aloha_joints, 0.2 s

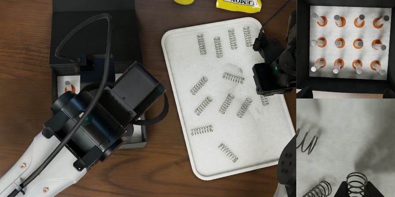R joints -15 131 103 -69 -1 -26, 397 -361 30, -11 4 -99, 18 -98 -6, 14. L joints -45 101 96 -72 -15 -48, 303 18 201, 35 4 -93, 9 -100 -1, 59. Camera 158 1 872, 24 -10 -96, 0 -99 11
[-0.788, 1.763, 1.677, -1.250, -0.270, -0.836, 0.66, -0.267, 2.290, 1.802, -1.197, -0.020, -0.459, 0.15]

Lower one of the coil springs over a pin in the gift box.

[-0.788, 1.763, 1.677, -1.250, -0.269, -0.836, 0.67, -0.234, 2.217, 1.887, -1.379, -0.255, -0.069, 0.00]
